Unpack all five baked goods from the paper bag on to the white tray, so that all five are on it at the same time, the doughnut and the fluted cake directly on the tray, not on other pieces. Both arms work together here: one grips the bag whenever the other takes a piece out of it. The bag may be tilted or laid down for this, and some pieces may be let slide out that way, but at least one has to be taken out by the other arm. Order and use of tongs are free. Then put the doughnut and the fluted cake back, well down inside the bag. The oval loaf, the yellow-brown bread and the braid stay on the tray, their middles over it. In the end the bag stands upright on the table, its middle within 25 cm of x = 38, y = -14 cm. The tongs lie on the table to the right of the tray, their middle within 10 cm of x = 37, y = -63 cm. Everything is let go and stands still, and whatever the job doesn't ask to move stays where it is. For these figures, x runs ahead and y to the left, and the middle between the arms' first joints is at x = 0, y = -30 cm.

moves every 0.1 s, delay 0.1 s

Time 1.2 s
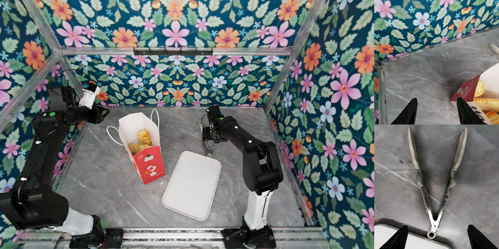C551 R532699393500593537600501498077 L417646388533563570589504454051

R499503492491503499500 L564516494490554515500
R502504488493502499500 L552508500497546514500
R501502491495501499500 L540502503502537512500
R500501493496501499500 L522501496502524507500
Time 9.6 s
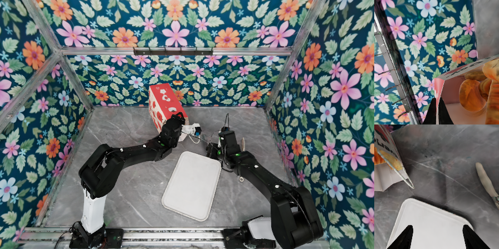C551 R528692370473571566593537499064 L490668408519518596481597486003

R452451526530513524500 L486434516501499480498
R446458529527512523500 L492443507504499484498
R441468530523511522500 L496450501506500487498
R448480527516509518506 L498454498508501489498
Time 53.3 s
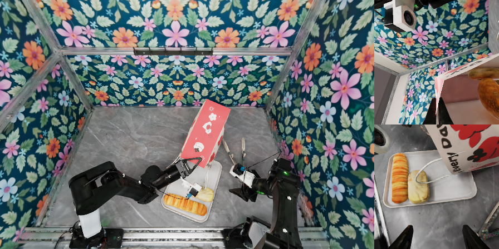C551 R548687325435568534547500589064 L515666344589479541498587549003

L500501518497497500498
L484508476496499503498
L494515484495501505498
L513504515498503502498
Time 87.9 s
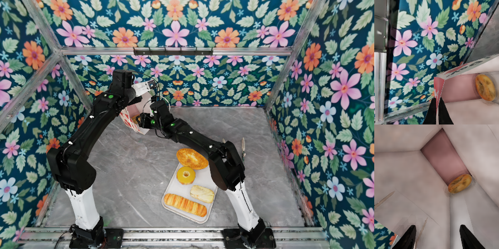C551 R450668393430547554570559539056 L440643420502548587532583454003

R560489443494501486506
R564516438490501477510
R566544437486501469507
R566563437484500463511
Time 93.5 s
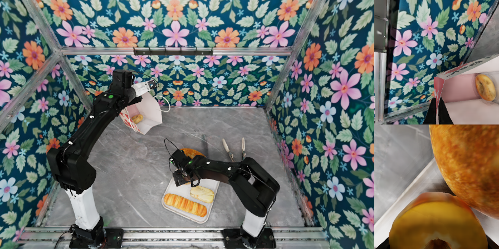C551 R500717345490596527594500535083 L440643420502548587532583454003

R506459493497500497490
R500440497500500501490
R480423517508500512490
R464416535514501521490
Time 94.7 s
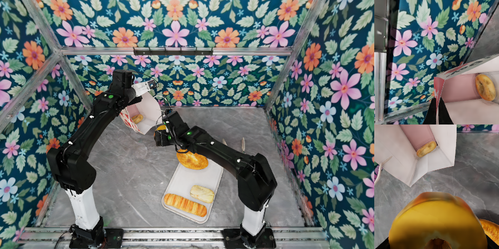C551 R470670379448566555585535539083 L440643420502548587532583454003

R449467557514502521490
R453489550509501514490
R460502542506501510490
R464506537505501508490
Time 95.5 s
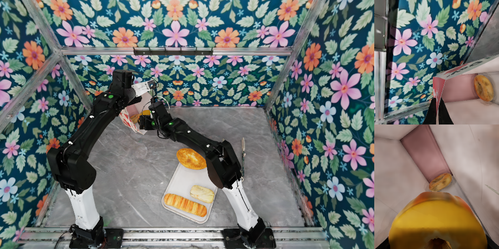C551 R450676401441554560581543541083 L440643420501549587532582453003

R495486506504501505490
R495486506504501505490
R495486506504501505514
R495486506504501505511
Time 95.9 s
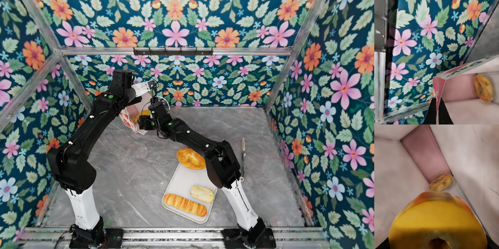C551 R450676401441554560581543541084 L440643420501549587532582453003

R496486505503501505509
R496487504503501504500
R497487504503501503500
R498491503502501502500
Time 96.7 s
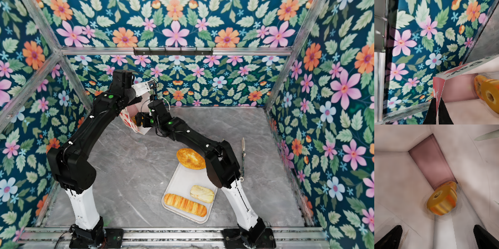C551 R449672403439549563579545542092 L440643420502549587533582453003

R517488482
R525477473
R535455463
R541439457503500502500 L499498500
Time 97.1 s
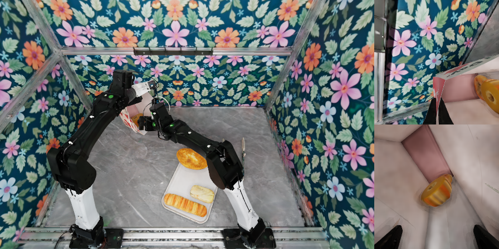C551 R454674397441553561581544540092 L440643420502549587532582453003

R537442461503500502500
R531454468
R520479479
R514502486497500497500
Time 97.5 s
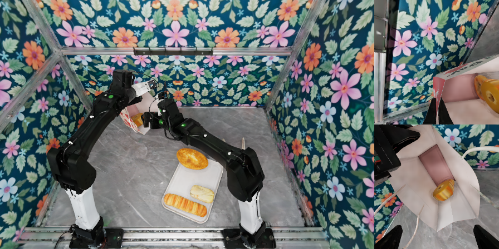C551 R462654389438545564578546543092 L440643420502549587532582453003

R510511490496500496500
R509509491497499497500
R508505492497500498500
R508504492498500498500
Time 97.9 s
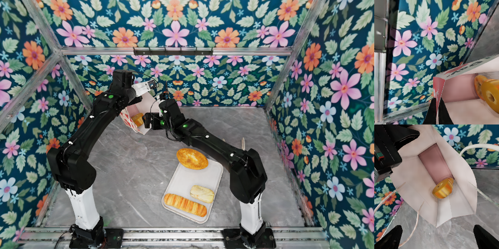C551 R463658388439548563579545542092 L440643420502549587532582453003

R507498493
R505493495
R503491497
R501495499
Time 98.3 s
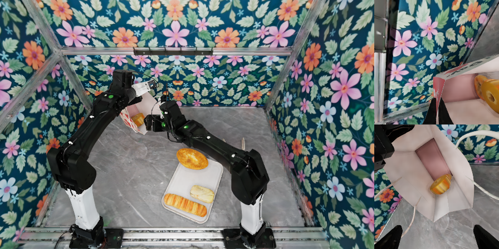C551 R464657386440549563579545541092 L440643420502549587532582453003

hold
R500504501
R500504501
R500504501
R499504500
R499503500
R499503500
R499502500
R499503500
R499502500
R511501491500499501500
R522500481
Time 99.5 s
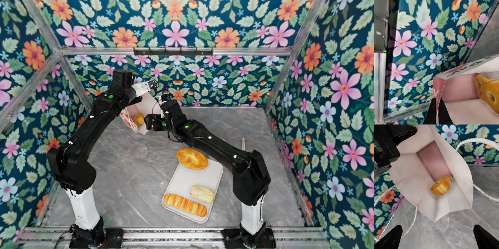C551 R465658386440550562580545541092 L440643420502549587532582453003

R544499464500498501500
R558487454502498503500
R569484451505496498500 L493501488496500498498
R571488453506494493500 L487502476492499496498
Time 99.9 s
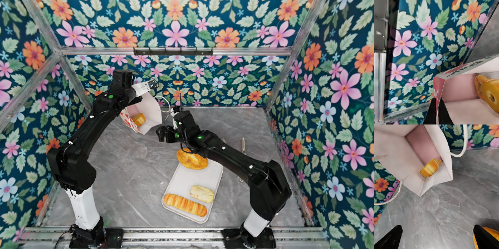C551 R485663372442555560581544538092 L440643420502549587532582453003

R567499461507490484500 L477502457487498492498
R565515465506487476500 L468500442484496488498
R562521470506486471500 L462500437479495481498
R561523471507484469500 L462502439475495476498
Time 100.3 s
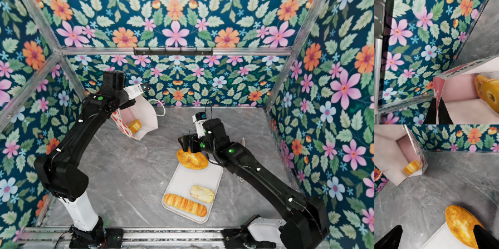C551 R508661362448559562585527545092 L430640406502556583540575448003

R549516477507486473500 L466509445472496472498
R537509483508487478500 L470514448471497469498
R518507489505489485500 L478519455472498467498
R507507493502492491500 L485522461473498466498
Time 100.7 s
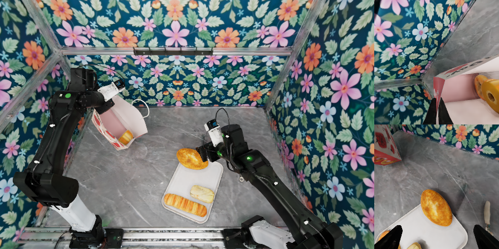C551 R522663357457563564584504553092 L414640394511570571561552440003

R500507495500494495500 L494528471474500466498
R498505496499496497500 L499537480474500465498
R498504497499497498500 L503549487475501469498
R498503497499497499500 L505554490477501472498
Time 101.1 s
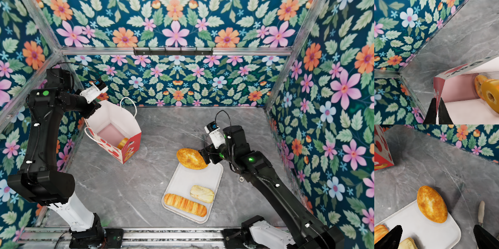C551 R523664356457565563583501556092 L407644388526575560573525437003

R498502498 L510550490480501477498
R498502499 L511546492483501480498
L511538494486501484498
L509533494487500486498
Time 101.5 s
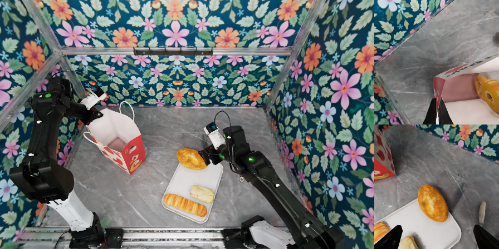C551 R522665356456565562581501558092 L408656386536578551575508435003

L508524495489500488498
L508521495490500489498
L508519496490500490498
L508519496491501491498
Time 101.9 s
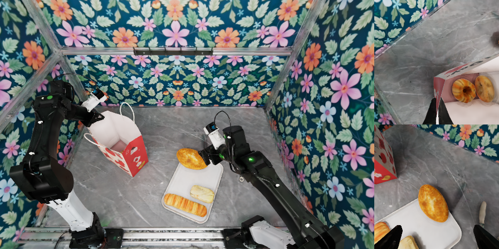C551 R522665356455565561581501558092 L408657386538578550576505435003

L508518495491501491498
L508518495491501491498
L507516495491500492498
L505511495493500494498
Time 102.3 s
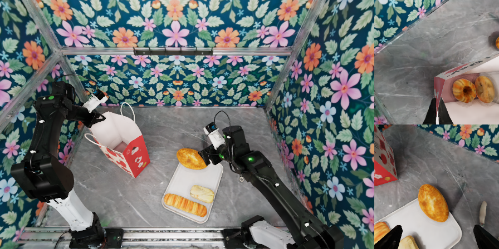C551 R522665356456565561581501558092 L409661386542578547576499435003

L504505494495500497498
L503500494498500498498
L502499496
L501498498
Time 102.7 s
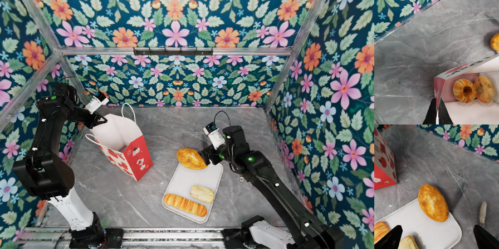C551 R522665356456565561581501558092 L410663385544579543575494435003

L500496499
L500495499
L500495500
L499495500
L500495500
L500496500
L500496500
L500496500
L500497500501500501516
L500499500501500501516
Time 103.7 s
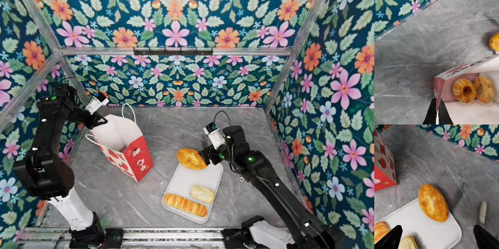C551 R522665356456566561581501558092 L410662385544578543576493435006

L500501500501500501536
L499502501500500501524
L499504501500501501512
L499506502
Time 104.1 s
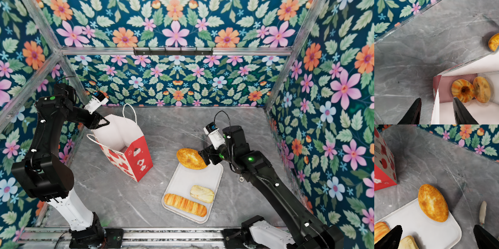C551 R522665356456566561581501558092 L410661384544578544576494435041

L499506502
L499506502
L499499495497500500500
L498492489494500499500
L493473488497500499500
L488457492501499500500
L471458481507490500500
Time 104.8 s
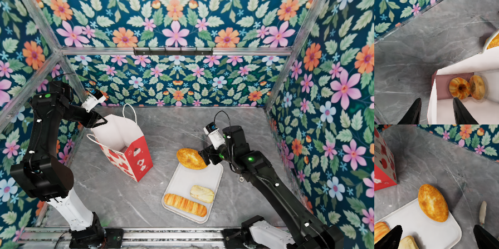C551 R522665356456566561581501558092 L408651382543577547577496436041

L456466466510482498500
L456483456506479497500
L463482461508480498500
L482487481506489499500
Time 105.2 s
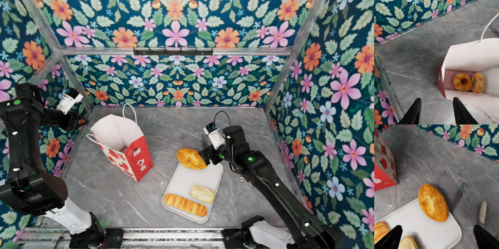C551 R522665356456566561581501558092 L394643369532573561589499454041

L494497497503496499500
L497503507
L497505508
L497505507
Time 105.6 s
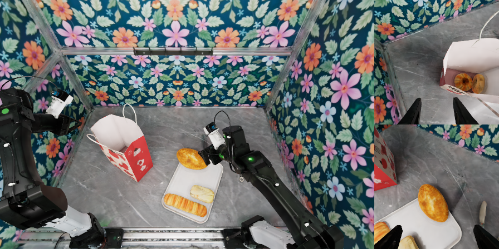C551 R522665356456566561581501558092 L393641366531571564590500457041

L497505507
L498505507
L498505505
L499503503
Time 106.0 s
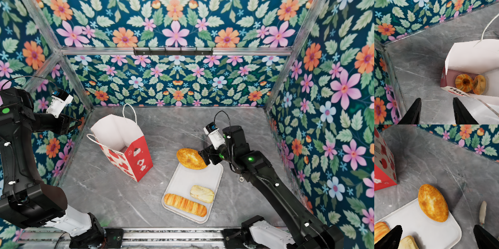C551 R522665356456566561581501558092 L393642368531571564590499457041

hold
hold
hold
hold
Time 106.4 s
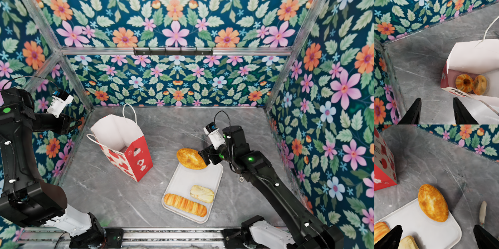C551 R522665356456566561581501558092 L392642368531571564590499457041

hold
hold
hold
hold
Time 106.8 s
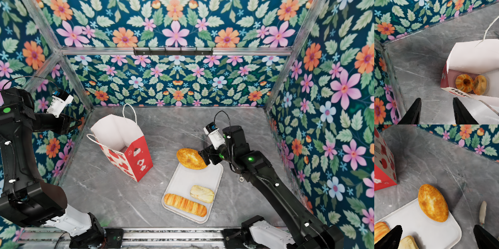C551 R522665356456566561581501558092 L392642368531571564590499457041

hold
hold
hold
hold
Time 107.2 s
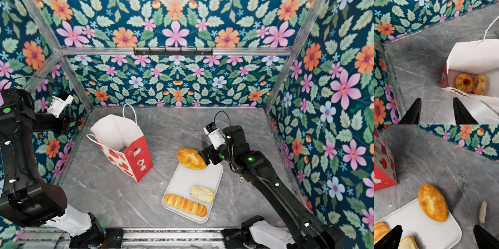C551 R522665356456566561581501558092 L392642368531571564590499457041

hold
hold
hold
hold
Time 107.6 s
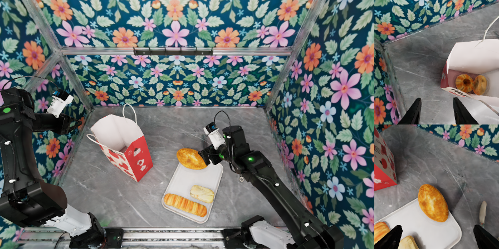C551 R522665356456566561581501558092 L392642368531571564590499457041

done
